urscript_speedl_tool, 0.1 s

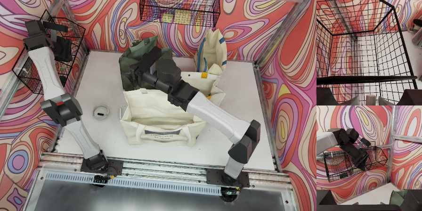R -107 578 466, -83 2 55, 55 0 83, 39. L -426 688 625, 8 73 68, 98 8 -20, 36. Camera 961, 1 88 48, 100 -1 0

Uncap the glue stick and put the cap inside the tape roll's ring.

speedl(in_tool([0.000, 0.000, 0.000, 0.00, 0.00, 0.00]), a=5) # right
rq_move(121) # right
speedl(in_tool([0.000, 0.000, 0.000, 0.00, 0.00, 0.00]), a=5) # left
rq_move(129) # left
